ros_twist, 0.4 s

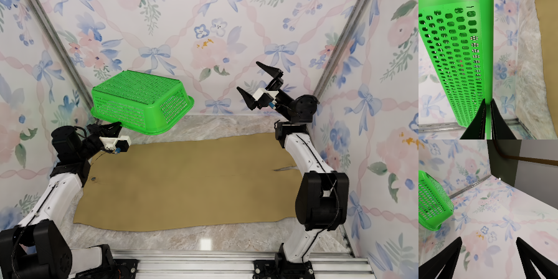R 461 -170 469, 47 79 40, 20 -53 82, 92. L 411 284 295, 87 -48 -11, -17 -7 -98, 10. Camera -119 -43 876, 63 0 -78, 0 -100 1

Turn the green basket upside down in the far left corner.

right_twist: {linear: {x: 0.002, y: -0.001, z: -0.003}, angular: {x: 0.00, y: 0.02, z: 0.00}}
right_gripper: {position: 0.093}
left_twist: {linear: {x: 0.104, y: 0.117, z: -0.244}, angular: {x: 0.15, y: 0.13, z: 0.70}}
left_gripper: {position: 0.000}
